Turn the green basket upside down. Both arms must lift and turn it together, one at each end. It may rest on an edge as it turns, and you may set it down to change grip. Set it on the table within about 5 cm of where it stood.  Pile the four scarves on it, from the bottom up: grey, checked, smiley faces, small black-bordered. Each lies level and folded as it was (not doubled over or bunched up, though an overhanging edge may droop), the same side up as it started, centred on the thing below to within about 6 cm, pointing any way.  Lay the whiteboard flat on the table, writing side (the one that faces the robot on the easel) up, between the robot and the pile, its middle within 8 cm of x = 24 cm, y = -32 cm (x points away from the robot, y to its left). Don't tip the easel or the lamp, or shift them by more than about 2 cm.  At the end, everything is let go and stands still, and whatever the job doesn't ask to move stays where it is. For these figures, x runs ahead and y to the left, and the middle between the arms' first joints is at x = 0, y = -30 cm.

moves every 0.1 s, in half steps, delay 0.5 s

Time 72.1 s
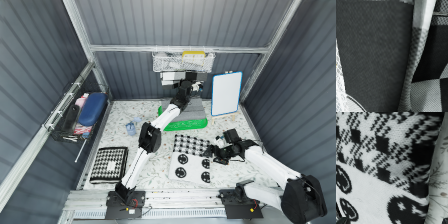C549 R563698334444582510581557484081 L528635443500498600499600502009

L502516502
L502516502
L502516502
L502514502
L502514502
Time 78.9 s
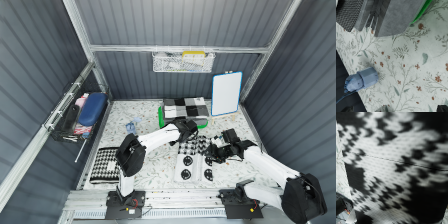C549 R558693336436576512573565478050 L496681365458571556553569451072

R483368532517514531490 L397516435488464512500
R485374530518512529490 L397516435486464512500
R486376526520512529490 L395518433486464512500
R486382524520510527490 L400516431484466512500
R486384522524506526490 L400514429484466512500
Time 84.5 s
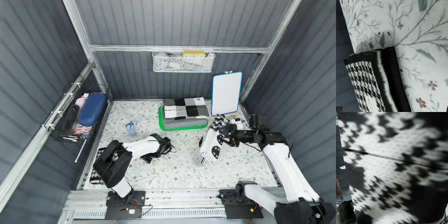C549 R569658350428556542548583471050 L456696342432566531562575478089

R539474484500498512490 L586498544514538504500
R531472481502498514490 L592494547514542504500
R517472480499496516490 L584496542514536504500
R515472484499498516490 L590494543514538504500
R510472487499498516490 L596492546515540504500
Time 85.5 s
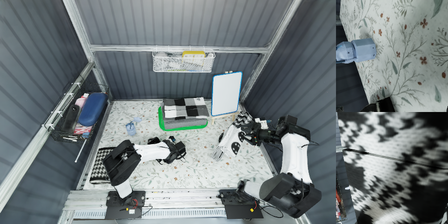C549 R598654353437555555545583467050 L482695353451557566540582460089

R476474486499496520490 L610482548515540504500
R476474486499496520490 L606484545516536503500
R480476487497496518490 L610482548516538503500
R483482489496498514490 L614482548514540502500
R489492492496500510490 L608482546514538498500
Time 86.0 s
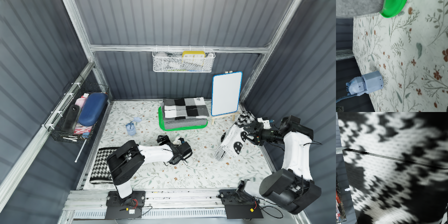C549 R600654353438555556545583467050 L495694359464551578526586456089

R493500495495500507490 L611482542513540496500
R497502495 L611482540511542494500
R498504498 L608484535511540494500
L593486529509534491500
R502504500 L585484526510530489500
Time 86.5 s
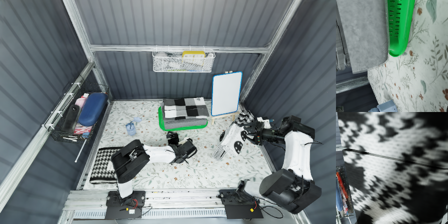C549 R598651352434551555540586469050 L508694365477545586510589456089

R502504500 L579484523508528487500
L573484522508526487500
L570486519508524487500
L566484517508522485500
L564484516508520485500
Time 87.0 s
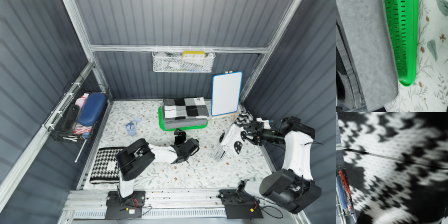C549 R597650351432550554538587468050 L519693370491541591497591459089

L562484516506520485500
L560486516506520485500
L554486515506516485500
L548486514506514485500
L543486513504510485500
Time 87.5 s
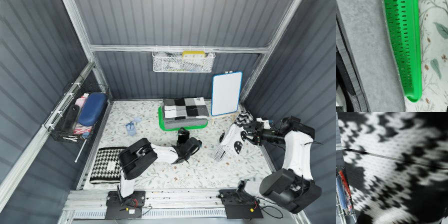C549 R597650351432550554538587467050 L526692372501539592491592461089

L541486511504510485500
L539486510505508483500
L537488510504508485500
L531488509504506485500
L521488505504504488500
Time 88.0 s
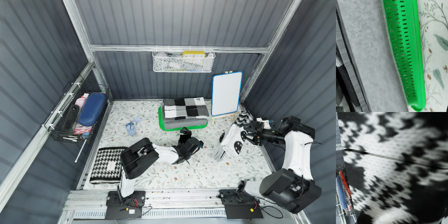C549 R597650351432550554538587467050 L529692373505538592488592463089

L514490504501502492500
L506496501
L502500500
L498504500
L496506499
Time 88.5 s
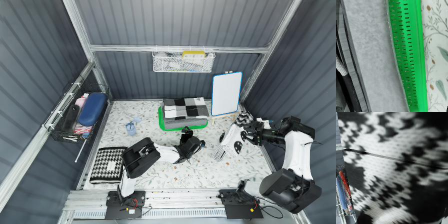C549 R597650351432550554538587467050 L532692374509537592491593464089

L496504499
L498504500
L498504500
L498502500
L498502500
hold
L499510506500496500491
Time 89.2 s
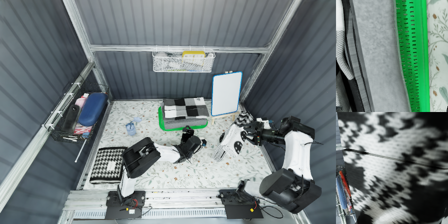C549 R597650351432550554538587467050 L534690374511536593494593465089

L500520512500492500491
L503530521498488500482
L502534527500486500482
L497536532500486500482
L495538534500486500482
L494536536500484500482
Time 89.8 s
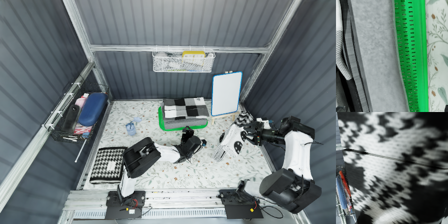C549 R597650351432550554538587467050 L534692375511537592494593464083

L496532536500484500482
L496524538500486500482
L494520538502486500482
L491514541502490502482
L491510545502494502484
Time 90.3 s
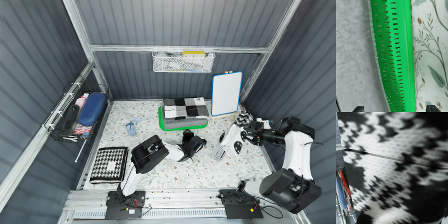C549 R597651351433550554538586467050 L536701379506539592495592461049

L487504544501496504487
L489498543499498504491
L493494529
L497490518
L497488506
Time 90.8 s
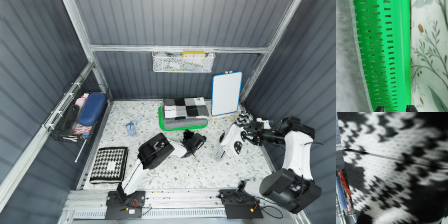C549 R597651351433550554538586467050 L537706388500540592499592460011

L498484498
L499476492499500504500
L500466486
L501456480
L502444476
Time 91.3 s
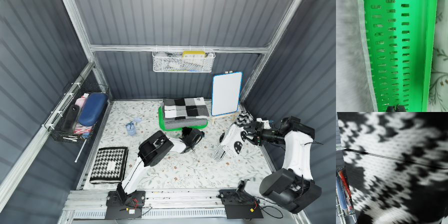C549 R597651351433550554538586467050 L535705393498540592500592460000

L505434470507498497500
L503434466507498497500
L497438465
L492444464
L489444468
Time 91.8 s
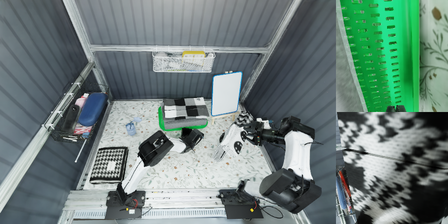C549 R597651351433550554538586467050 L534706392497542591496590458000

L488442472
L489440478
L491436482
L491436491504498499500
L496434499
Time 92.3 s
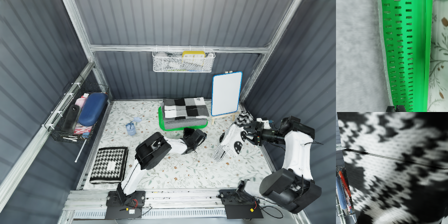C549 R597651351433550554538586467050 L536699387498541591497591459000

L497436506507500495500
L498440510507498495500
L497450508507500495500
L497454506507500497500
L495458503505500497500
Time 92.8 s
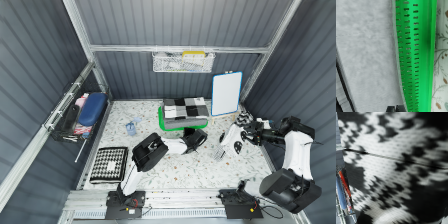C549 R597651351433550554538586467050 L536694385497542591496591458000

L495458503505500497500
L495460503505500497500
L495458503505500495500
L495462503505500495500
L498474502
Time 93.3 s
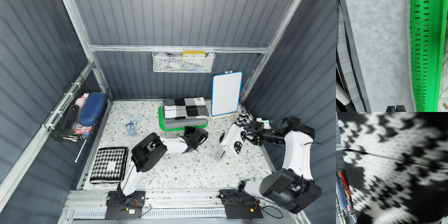C549 R597651351433550554538586467050 L536691385498541591497591459000

L500490500
hold
L500506500
L500506500
L500506500
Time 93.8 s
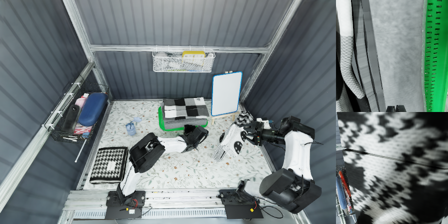C549 R597651351433550554538586467050 L536687386498540592499592460000

L500506500
L500506500
L500506500
L500506500
L502506500
L500506500
L505520497502500498500
L507532493505498495500
L507558493
L505584493
L500600498497500504500
L500600502
L498582512499500504500
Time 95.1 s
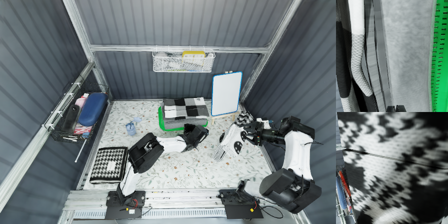C549 R597651351433550554538586467050 L536685386499538593501593462000

L499568520499502504500
L493552531
L489536541497502504500
L495524530
L502512527
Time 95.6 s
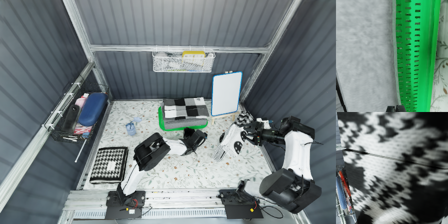C549 R597651351433550554538586467050 L537698386499538592500592462000

L506508523
L507512517
L502508512498500502500
L501506506
L502496502
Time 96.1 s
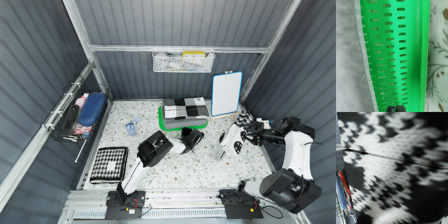C549 R597651351433550554538586467050 L534705393498539592498592461000

L502488498498500502500
L502488498
L502488498
L502486498
L502486498
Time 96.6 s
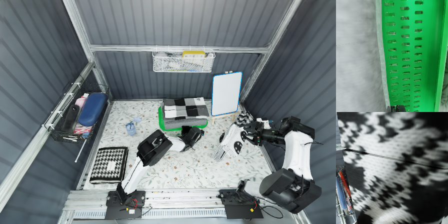C549 R597651351433550554538586467050 L534703395498539592499592461000

L504486501
L504486501
L504486501
L502488498
L502490498
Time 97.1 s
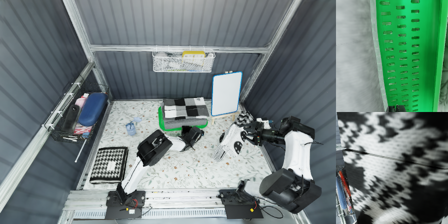C549 R597651351433550554538586467050 L534703395498540592498592460000

L502490498
L502494500
hold
hold
hold
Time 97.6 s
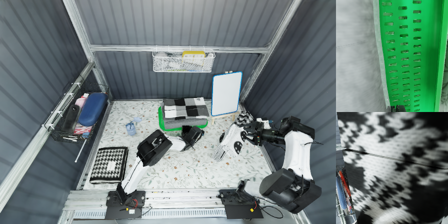C549 R597651351433550554538586467050 L534702395498540592498592460000

hold
hold
L500492500
L498486498500500502500
L500480500
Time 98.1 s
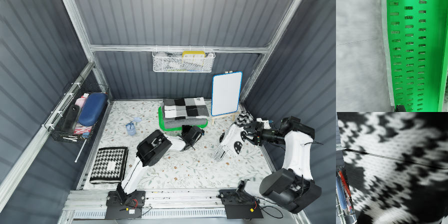C549 R597651351433550554538586467050 L534702395498540592498592460000

L500474500
L500478502
L500482502
L500486502
L502488502
L502488502
L501488504
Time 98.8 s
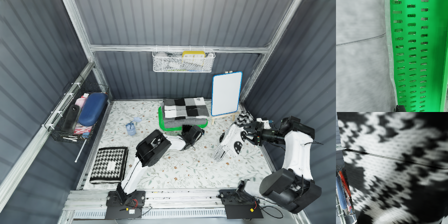C549 R597651351433550554538586467050 L534700395498541591497591459000

L501488504
L502490502
L502490502
L500492502
L500492502
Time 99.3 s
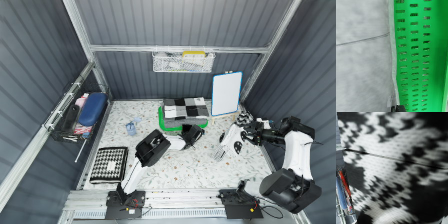C549 R597651351433550554538586467050 L534700395497541591497591459000

L500494502
hold
hold
hold
hold
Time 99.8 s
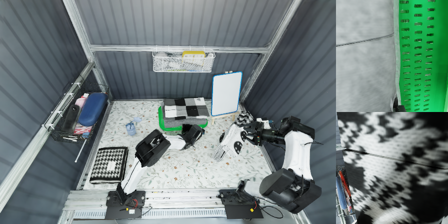C549 R597651351433550554538586467050 L534699395498541591497591459000

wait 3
L499498496502498498500
L500498490
L499496482
L498496475
L497496469
L493498465
L491502466
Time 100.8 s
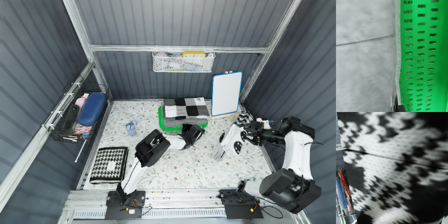C549 R597651351433550554538586467050 L534698395498540592498592460000

L489502466495498505500
L489502470493498507500
L486502473493496507500
L483502479493496507500
L484504483493496507500
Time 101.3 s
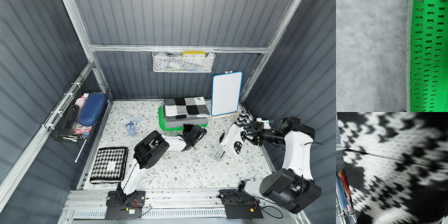C549 R597651351433550554538586467050 L536693392499537593500593463000

L485504490493498509500
L487504494493498509500
L488506498493498507500
L490510500495498507500
L490520498493498507500
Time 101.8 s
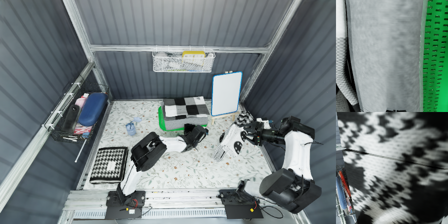C549 R597651351433550554538586467050 L537688389500537593501593463000

L491530494491500509500
L491532494490500511500
L489534494490500511500
L491532494490500511500
L489534494491500509500
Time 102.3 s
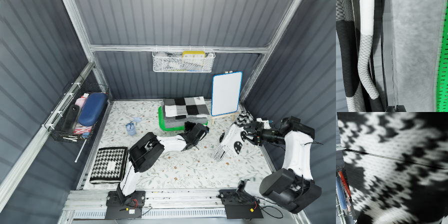C549 R597651351433550554538586467050 L537683389500536593502593464000

L491530494493500509500
L492526497493500505500
L494522497495500503500
L496520497
L498518498
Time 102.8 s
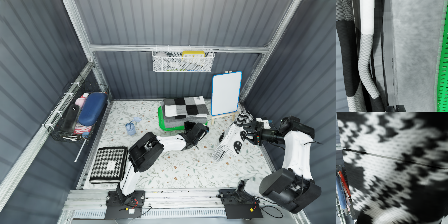C549 R597651351433550554538586467050 L537683389499537593501593463000

L498516498
L498516498
L500514498
L502510500
L504506501
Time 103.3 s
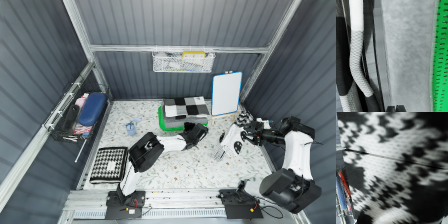C549 R597651351433550554538586467050 L536685388498538592500592462000

L504506501
L502506500
L502506500
L502506500
L502504500
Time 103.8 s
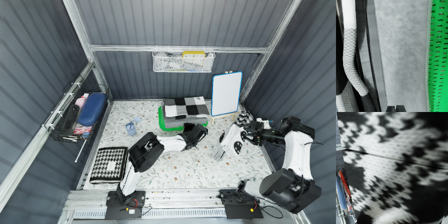C549 R597651351433550554538586467050 L535686388498539592499592461000

hold
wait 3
L493492503512496498540
L489486504523492496540
L481490503529488498540
L480488501531486499540
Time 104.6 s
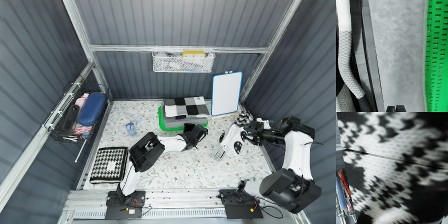C549 R597651351433550554538586467050 L535687388498539592499592461000

L478488499530486501540
L476486498530486501521
L476484496531486499505
L479484495531486499500
L479492491528488500500
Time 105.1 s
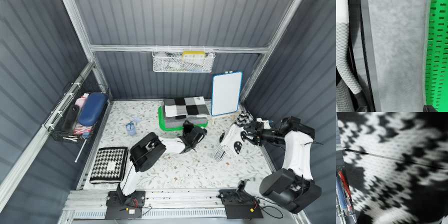C549 R597651351433550554538586467050 L533689388496531595501595469067

L482500489524490502500
L489500504515494504500
L495498519508496503500
L498490524
L500486528
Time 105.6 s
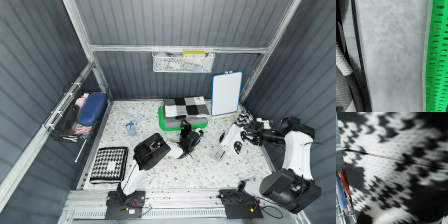C549 R597651351433550554538586467050 L529691388490518598501598482088

L501486531
L504488525
L507492521502502498495
L507494519502502500495
L507490517502500500490
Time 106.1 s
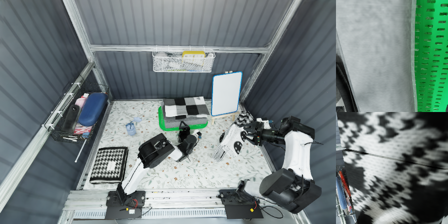C549 R597651351433550554538586467050 L526694389487512598498599488088

L507486517502500500490
L508480513502500498490
L506478511502502500490
L507482509502502500490
L507482507502502500490
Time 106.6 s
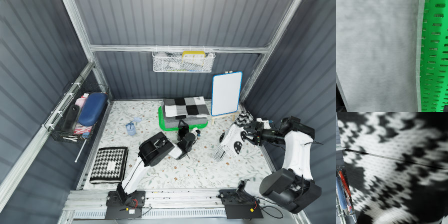C549 R597651351433550554538586467050 L525695393486512598499599488080

L507482507502502500490
L507482507502500500490
L507482507502500500490
L507482505502500500490
L503486505500500500490
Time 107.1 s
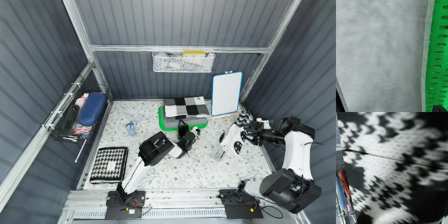C549 R597651351433550554538586467050 L525694394486511598499599489060

L502490502500500502490
L502488502500500500490
L502490502502500500495
L500494500500500500490
L498494500500500500495
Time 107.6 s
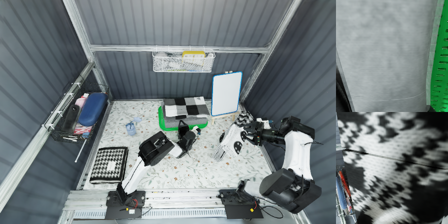C549 R597651351433550554538586467050 L526693394486511598499599489044

L498496500500500498490
L498496500500500498490
L498496500500500498495
L498496500500500498495
L498496500500500498495
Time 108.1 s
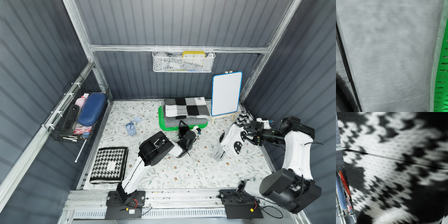C549 R597651351433550554538586467050 L526693395486511598499599489031

L498498500500500498505
hold
hold
hold
hold
